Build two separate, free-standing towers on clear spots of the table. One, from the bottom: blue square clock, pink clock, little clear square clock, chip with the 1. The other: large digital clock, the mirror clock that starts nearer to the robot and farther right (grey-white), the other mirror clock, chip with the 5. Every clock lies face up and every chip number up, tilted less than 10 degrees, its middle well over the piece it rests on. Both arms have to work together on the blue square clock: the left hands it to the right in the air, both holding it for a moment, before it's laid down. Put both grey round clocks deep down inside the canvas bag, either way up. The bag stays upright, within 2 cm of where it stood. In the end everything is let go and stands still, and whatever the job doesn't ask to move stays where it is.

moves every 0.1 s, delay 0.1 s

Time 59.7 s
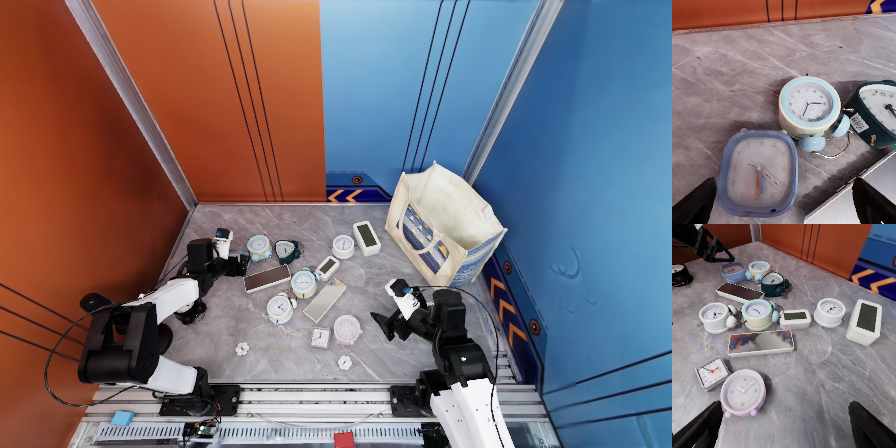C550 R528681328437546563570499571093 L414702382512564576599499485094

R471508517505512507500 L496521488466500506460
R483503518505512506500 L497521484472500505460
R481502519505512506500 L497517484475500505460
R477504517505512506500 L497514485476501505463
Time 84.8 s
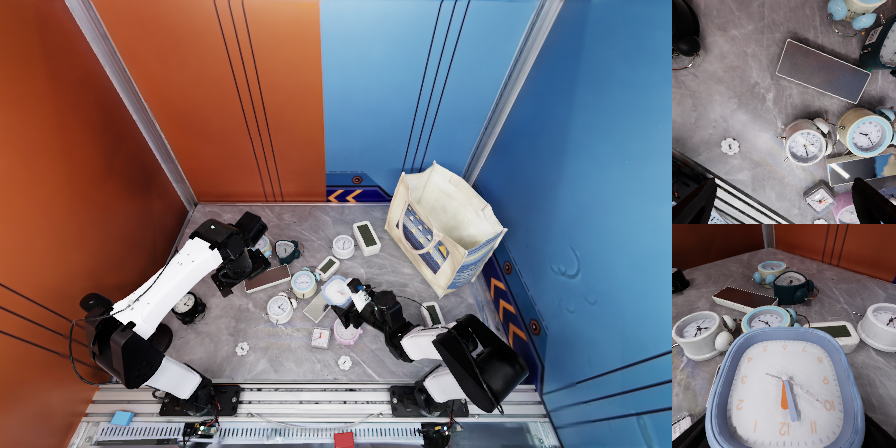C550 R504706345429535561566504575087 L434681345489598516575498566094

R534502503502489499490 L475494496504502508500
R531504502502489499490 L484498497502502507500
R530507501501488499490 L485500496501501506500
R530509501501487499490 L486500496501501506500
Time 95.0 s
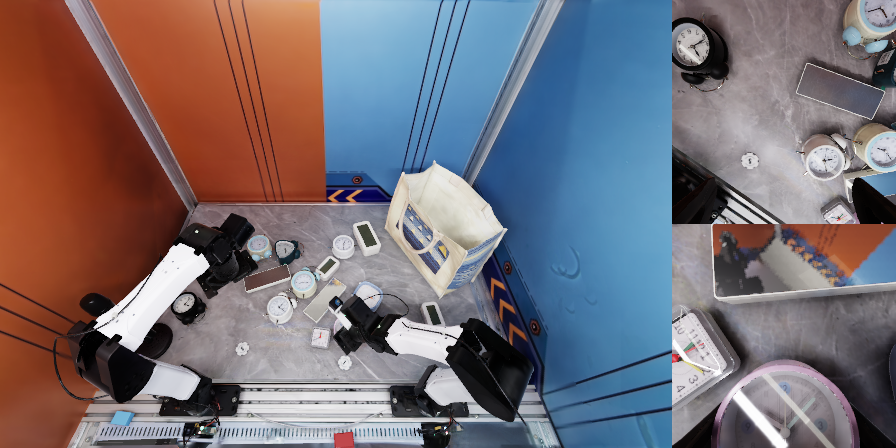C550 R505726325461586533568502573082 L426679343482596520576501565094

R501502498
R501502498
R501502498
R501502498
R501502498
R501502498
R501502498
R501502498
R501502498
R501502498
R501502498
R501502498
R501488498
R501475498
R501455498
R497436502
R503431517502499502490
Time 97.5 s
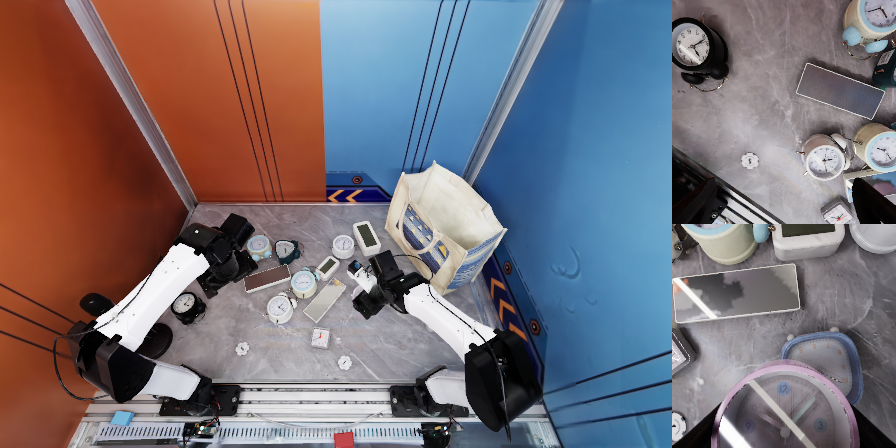C550 R521706344464589530569504572082 L426679343482596520576501565094

R505500527505492503490
R500501518505493503490
R496502514505494503490
R494503510505496503490
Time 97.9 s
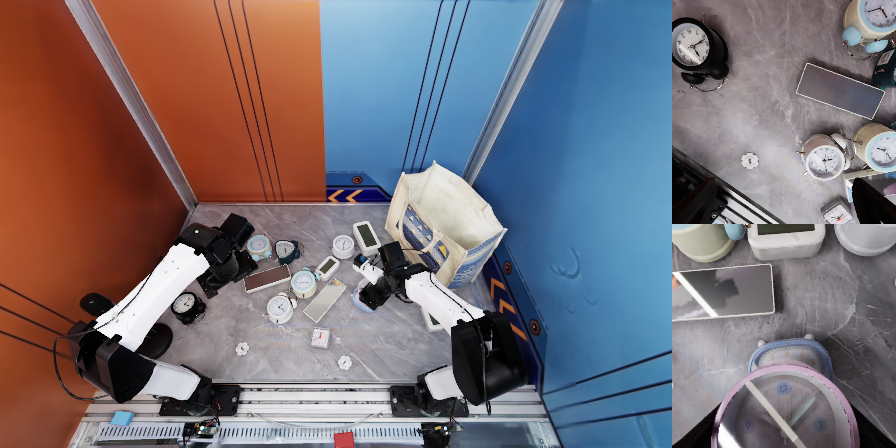C550 R524709350463589528566504575082 L426679343482596520576501565094

R495506507504497503490
R496506506504498502490
R495499508504498503490
R495497509505498503490
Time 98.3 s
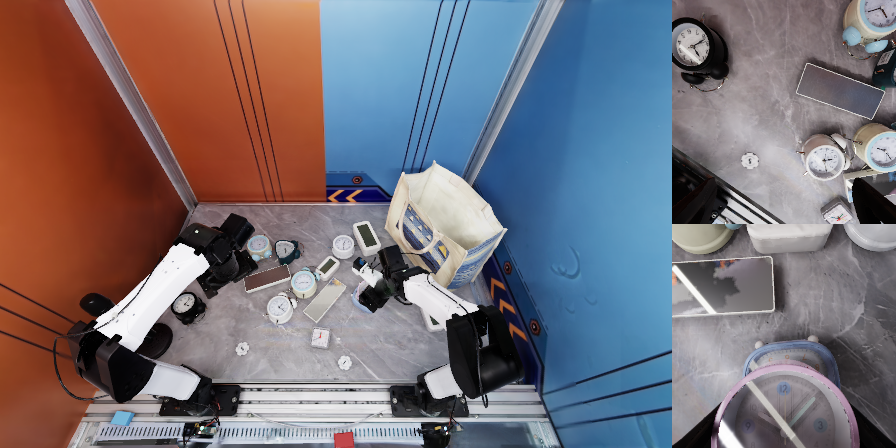C550 R524714350462588528565504576082 L426679343482596520576501565094

R495497509504498503490
R496498507504499502490
R496500506503499502490
R497500506503499502490
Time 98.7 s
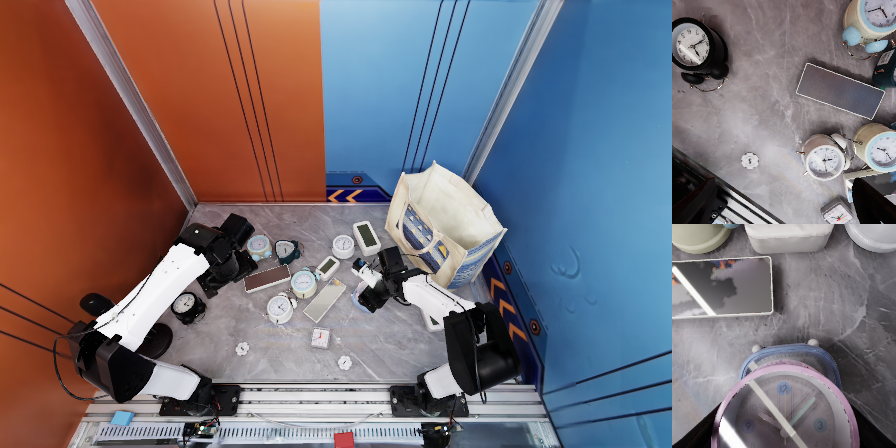C550 R524715351462588528564503576082 L426679343482596520576501565094

R497500506503499502490
R497499504
R498499503
R499499502
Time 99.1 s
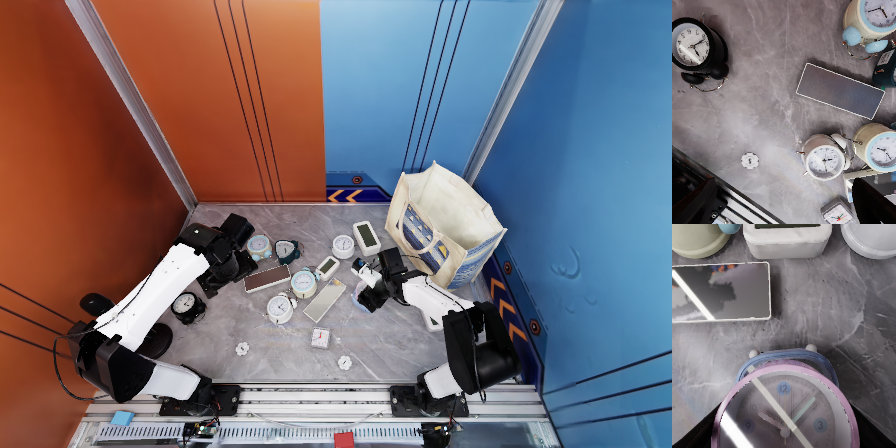C550 R523716352460587531564502577082 L426679343482596520576501565094

R499499501
hold
hold
hold
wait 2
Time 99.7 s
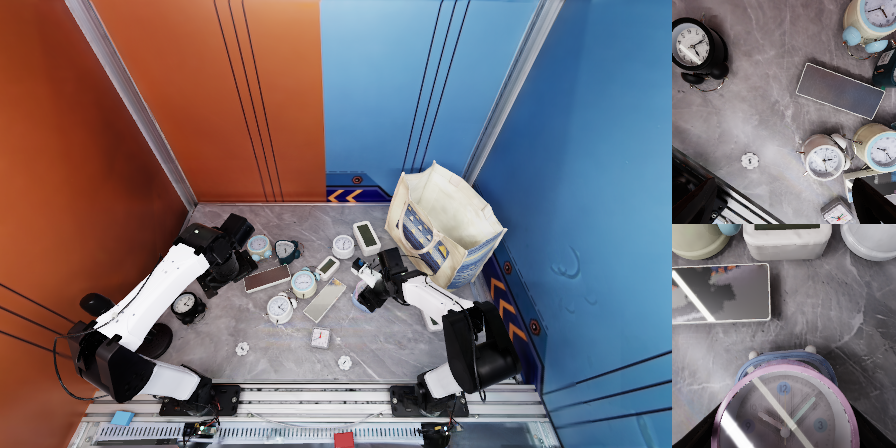C550 R523716352460586531564502577082 L426679343482596520576501565094

hold
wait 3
R499499501500500500514
R499499500500500500513
R499499501500500500512
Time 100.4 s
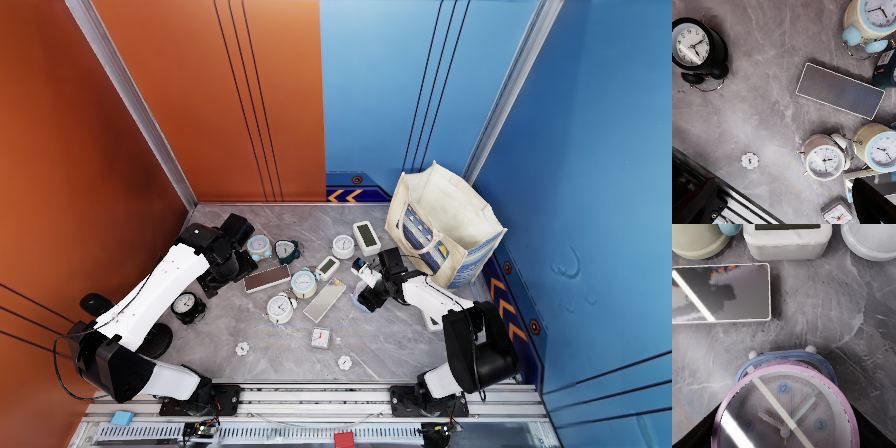C550 R523716352460586530564503577087 L426679343482596520576501565094

R499497502
R499496502
R499496502
R500496503
R500496503
R500497502
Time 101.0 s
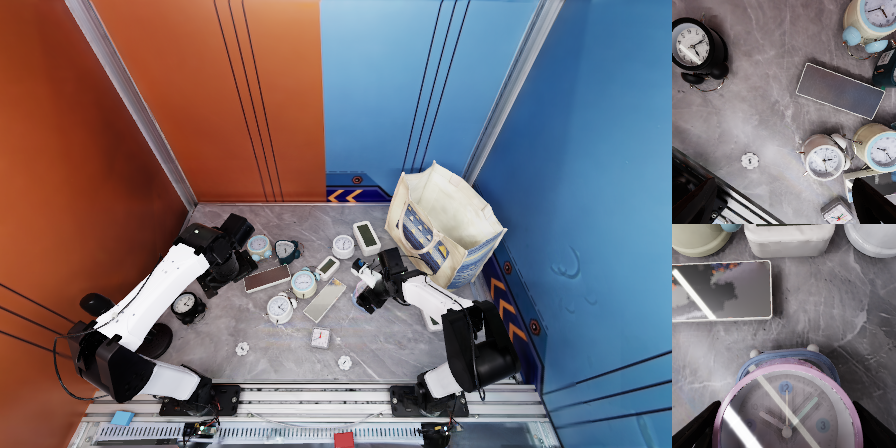C550 R523716352460587530564503577093 L426679343482596520576501565094

hold
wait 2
R506486496
R512472491
R518460486
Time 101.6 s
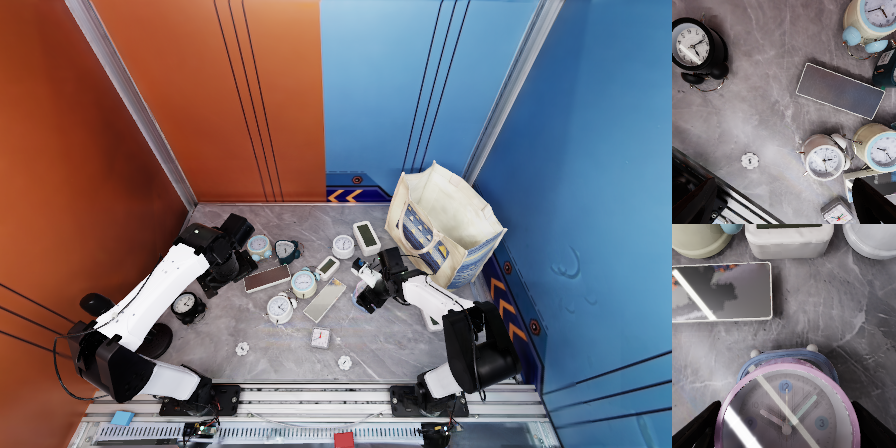C550 R524714351460587530564503577093 L426679343482596520576501565094

R520455483
R513465475497502500500
R505475469495505499500
R489490465494511499500
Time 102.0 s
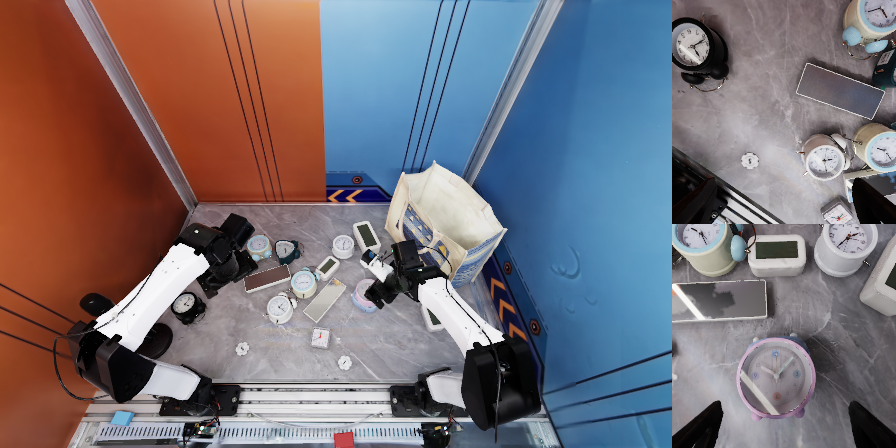C550 R529699349460584536566499575093 L426679343482596520576501565094

R478499466495518499500
R481505475496518498500
R485511478496524497500
R485510480498529497500
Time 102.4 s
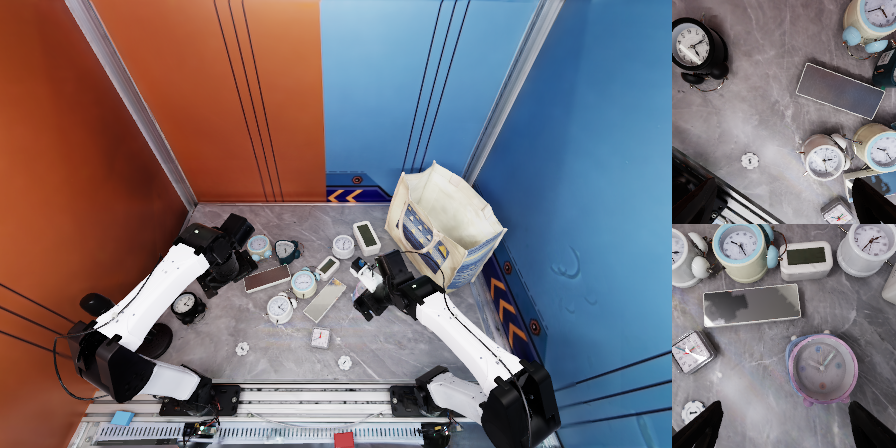C550 R520695339462585537571501571093 L426679343482596520576501565094

R489509484499525497500
R488509484500527498489
R489511486500531498489
R489512487501527497493
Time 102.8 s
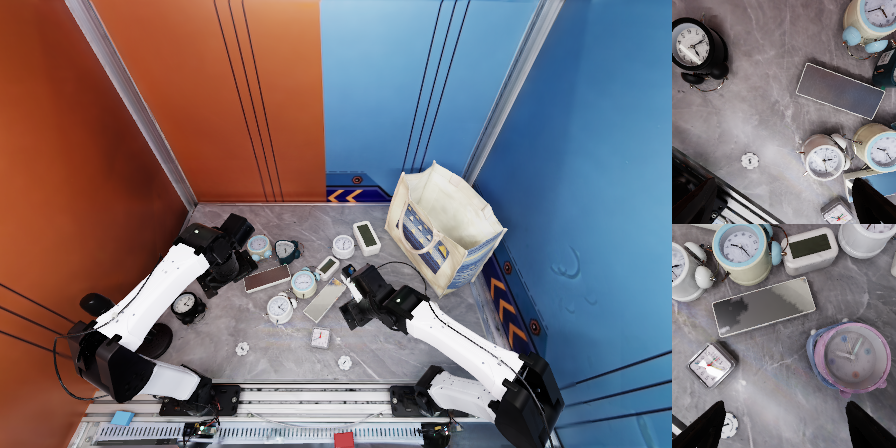C550 R513696332468586540581502559089 L426679343482596520576501565094

R487513487501528498500
R484510490503530499500
R485506493504526500500
R483509490504527501500
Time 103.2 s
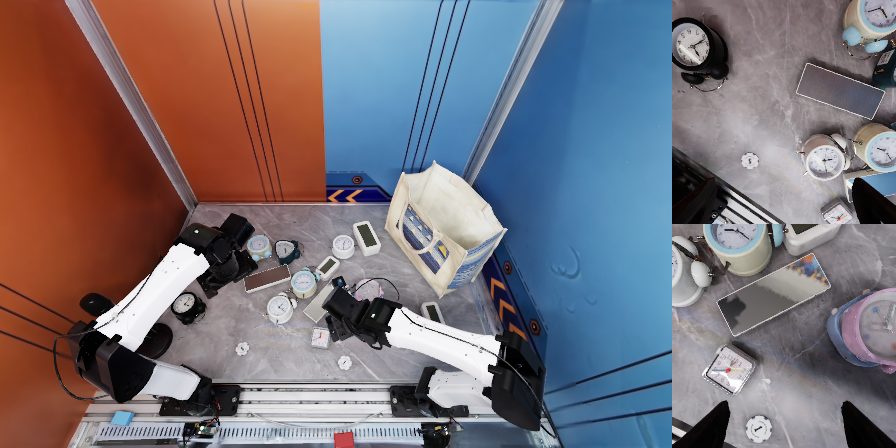C550 R504701324480588543592501540083 L426679343482596520576501565094

R484510489504529501500
R486510490504525500500
R485511489504525500500
R488510491504525500500
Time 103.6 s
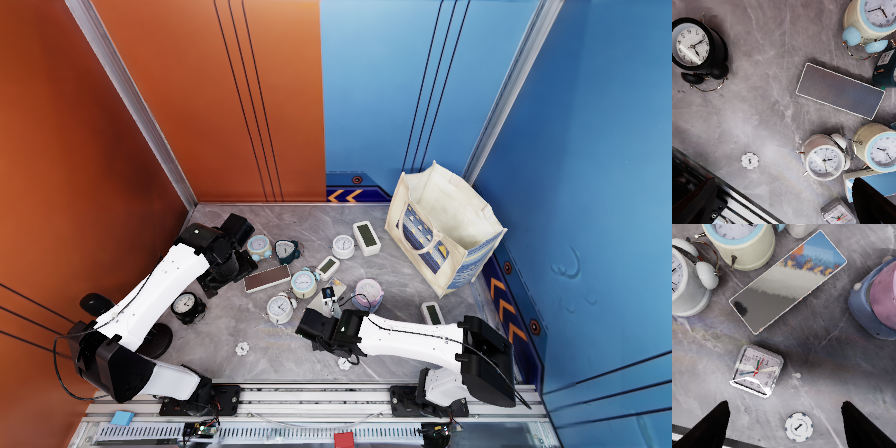C550 R496704318487588546597502524083 L426679343482596520576501565094

R487510490504523500500
R494508494504518499500
R499507496504516498500
R500505498505514497500
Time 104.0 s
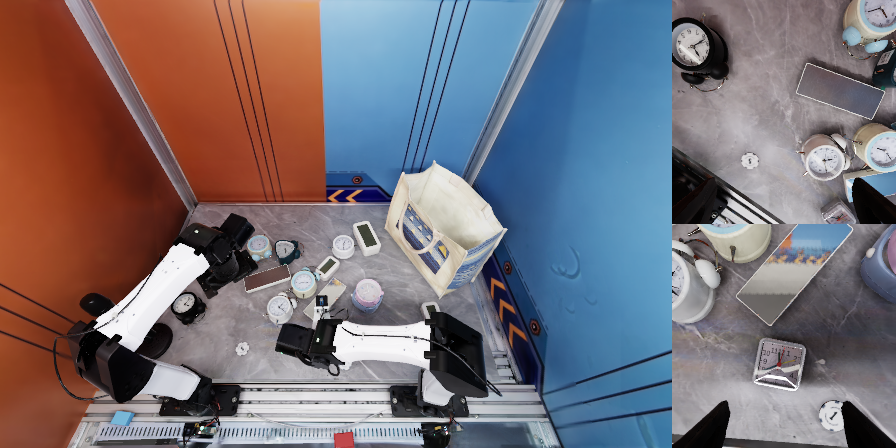C550 R489707313494588547600505503083 L426679343482596520576501565094

R499506498505512496500
R500506498505510496500
R503506499505508496500
R503505500505507496500
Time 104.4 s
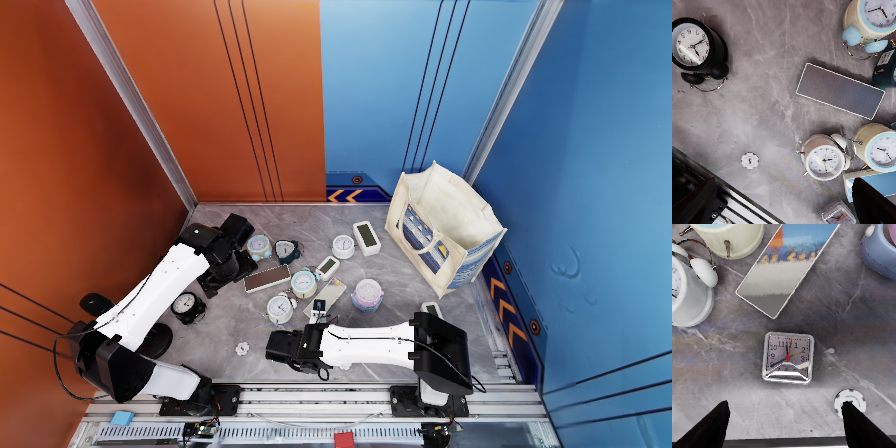C550 R486709311498588547600506493083 L426679343482596520576501565094

R503505500505507495500
R502505500505506495500
R504504501505505495500
R507503503505504495500
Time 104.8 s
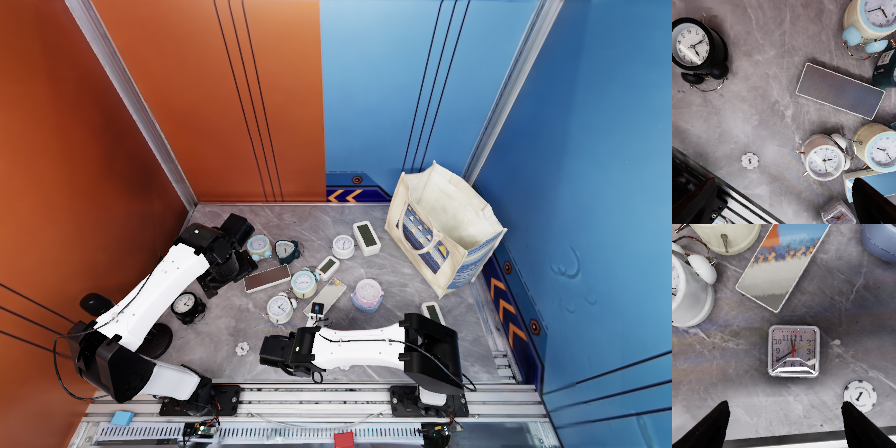C550 R484710309500589546599507488083 L426679343482596520576501565094

R508502505505503495500
R508502505505501494500
R508502505505501494500
R508502505505501494500
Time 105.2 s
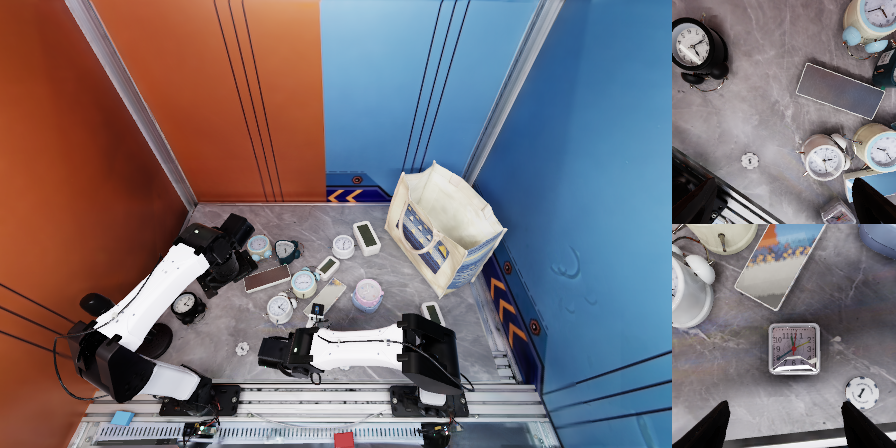C550 R484710309501588547599507486083 L426679343482596520576501565094

R507502504504500495500
R505500503503500497500
R503500502
R502500501
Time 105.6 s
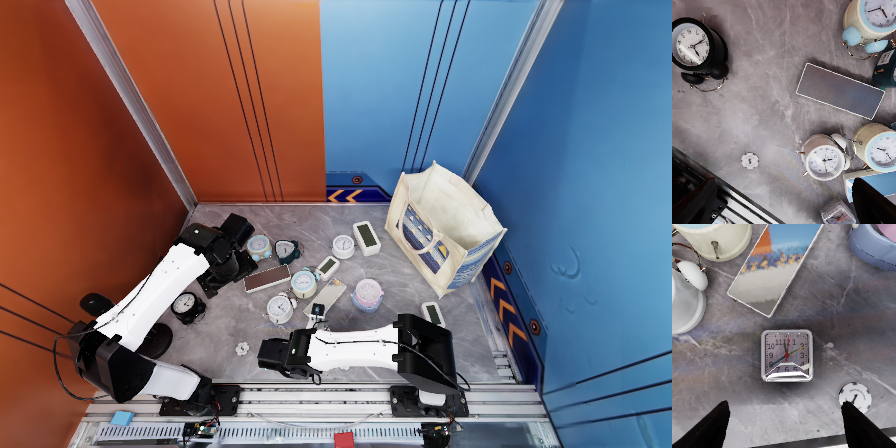C550 R485710310504587550599503485083 L426679343482596520576501565094

hold
hold
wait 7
R502513506
R502523513500499499500
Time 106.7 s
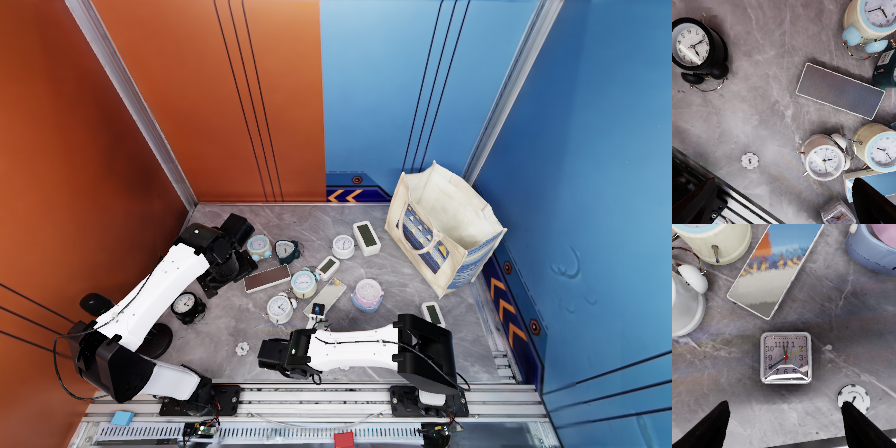C550 R486710310505586550599503485083 L426679343482596520576501565094

R501522512
R498521515
R495518515
R496517515
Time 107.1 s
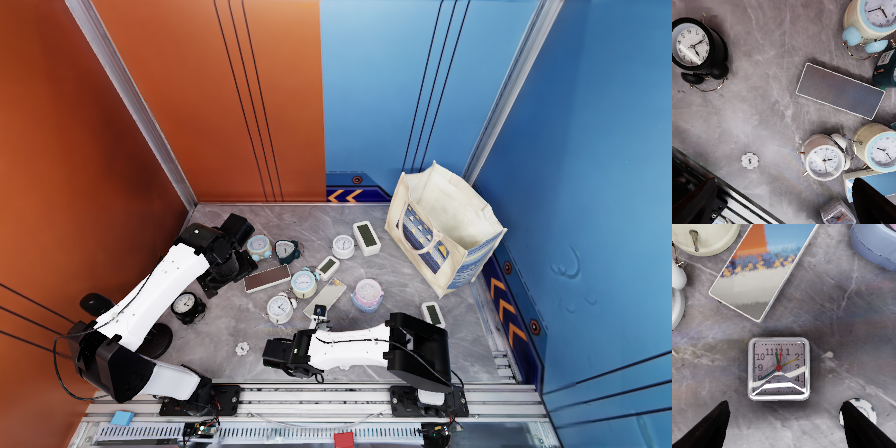C550 R487717313506586550599501486083 L426679343482596520576501565094

R497517514
R496515512
R496513511
R496511510
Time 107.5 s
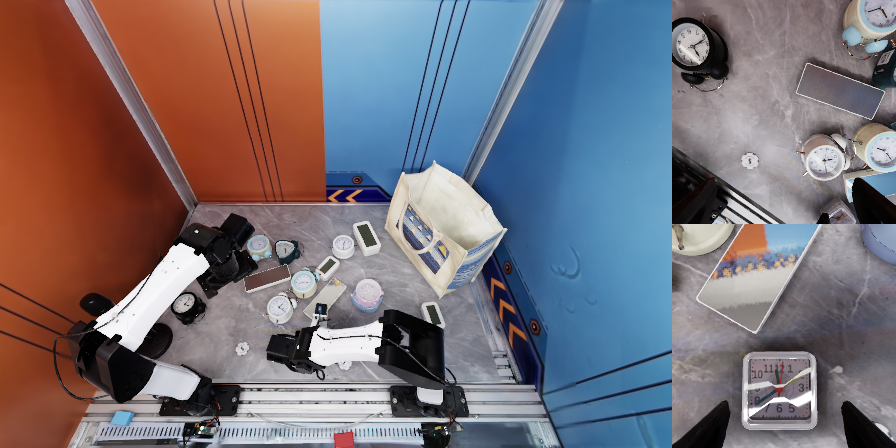C550 R487722316506586550599501486083 L426679343482596520576501565094

R497509509
R498509508
R499510508
R499510508
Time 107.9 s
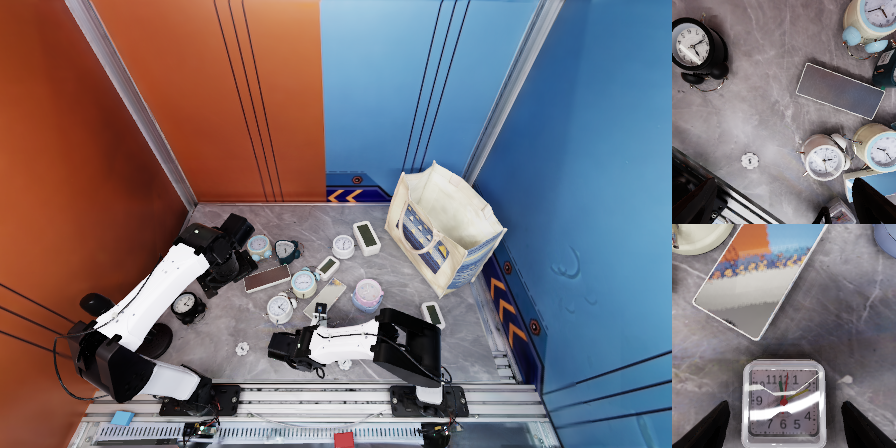C550 R487724317505586550599502487083 L426679343482596520576501565094

R499507507
R498504506
R498502504
R499502504
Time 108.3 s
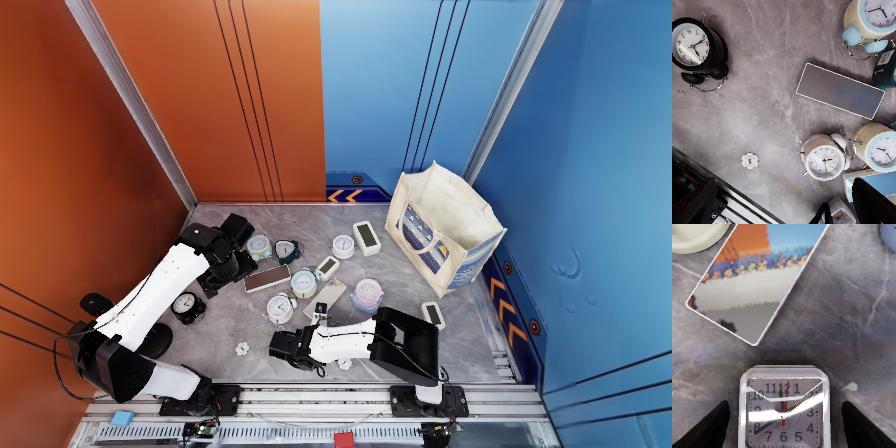C550 R487726318505586551599502487083 L426679343482596520576501565094

R499502504
R500502504
R500502503499500501460
R500502501499500500460
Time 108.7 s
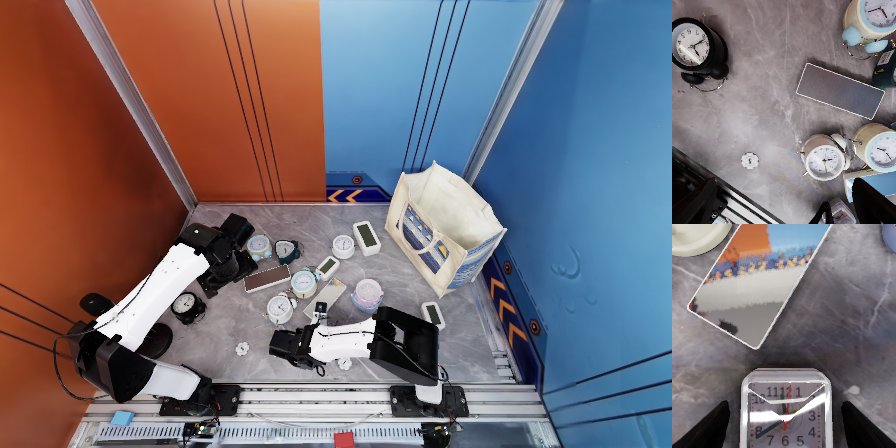C550 R487726319505586551599502487073 L426679343482596520576501565094

R500502500499500500460
R499501499499500500460
R499501499499500500460
R499501499499500500460
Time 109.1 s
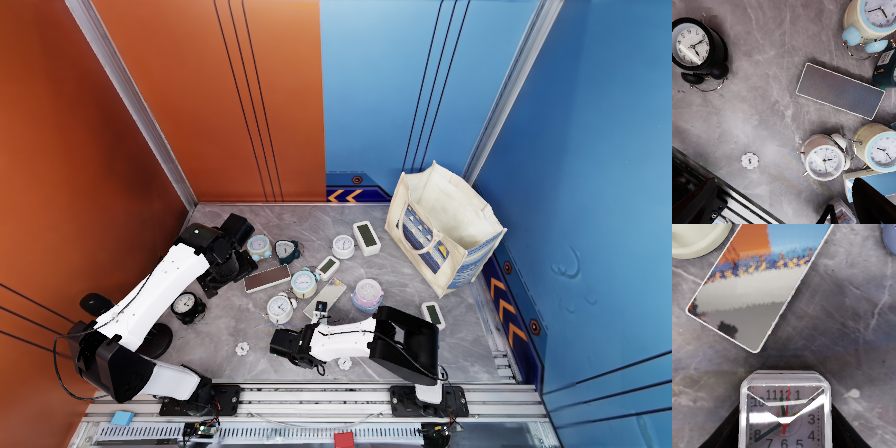C550 R487726319505586551599502487057 L426679343482596520576501565094

hold
hold
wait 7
R500487499
R500473499
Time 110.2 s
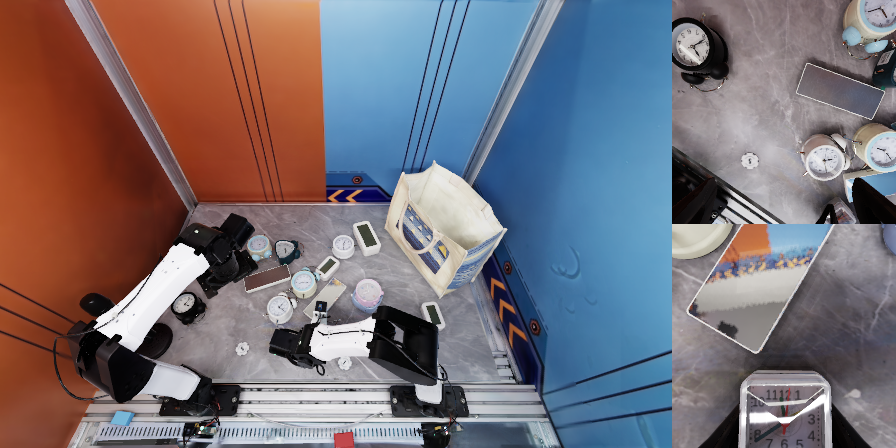C550 R487726319505586550599502487057 L426679343482596520576501565094

R501453499
R501434501502499501490
R506420506504499502490
R513416509504498501490
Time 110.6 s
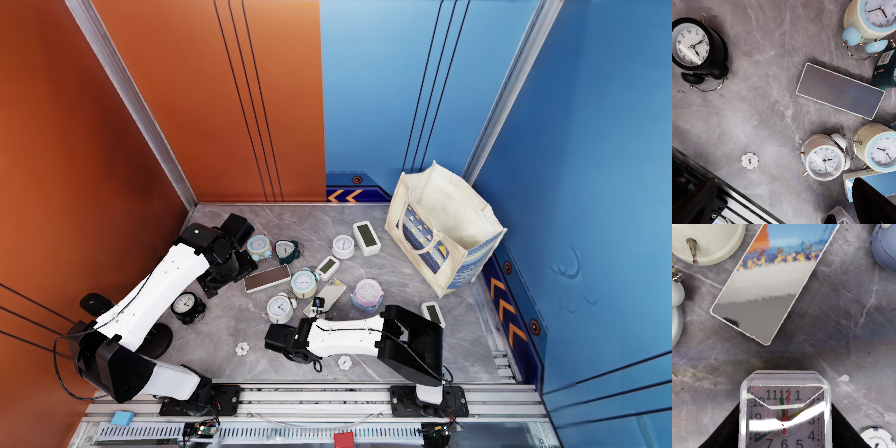C550 R485717319505588547599502487057 L426679343482596520576501565094

R528436518504498499490
R539457524503497497490
R543472527503496496490
R542481527503494497490
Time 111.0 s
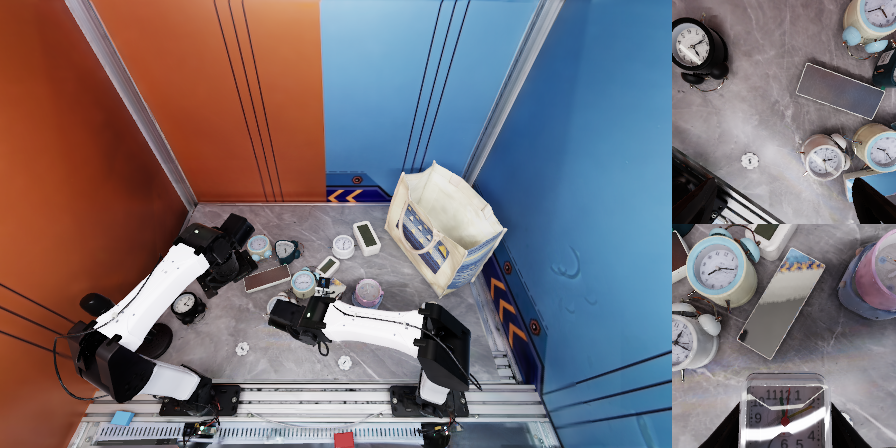C550 R490699325502588548599504487057 L426679343482596520576501565094

R538485527503493498490
R535486528504492500490
R532485530505492501490
R530485531506492502490
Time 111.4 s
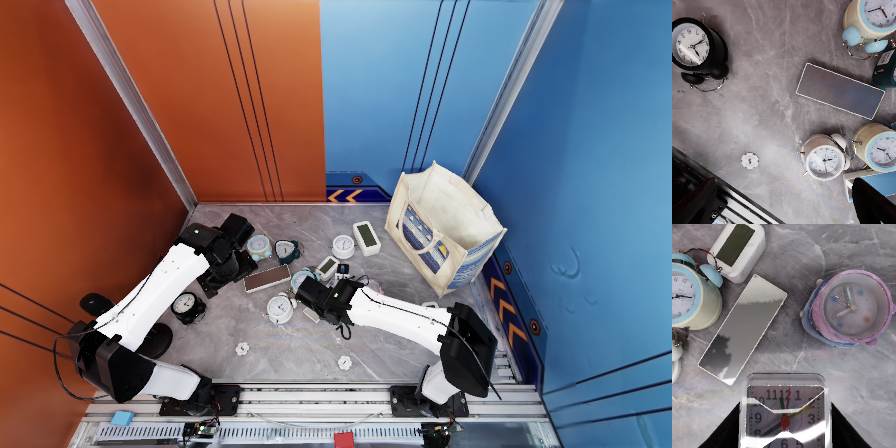C550 R504698333505589546599500490057 L426679343482596520576501565094

R529484532506492502490
R529485532506492502490
R529485532506492502490
R528485532506491502490
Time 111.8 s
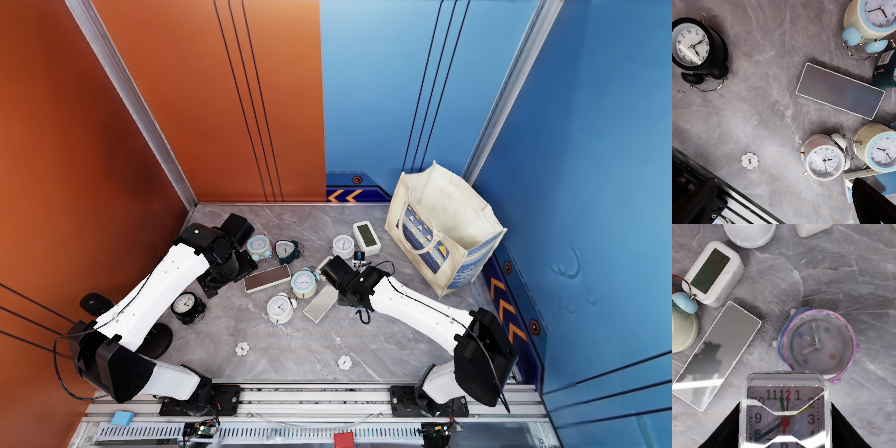C550 R516698343503589545600500493057 L426679343482596520576501565094

R524493529507492502490
R518500524507492502490
R510501517507493502490
R502502512508494502490
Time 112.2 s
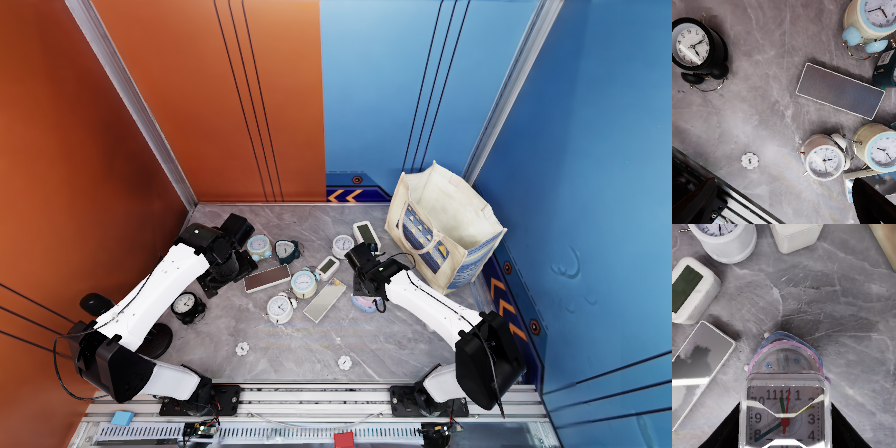C550 R525700350502590544600500497057 L426679343482596520576501565094

R496501510508496503490
R496503508508498503490
R497502508508499503490
R497498509508500502490
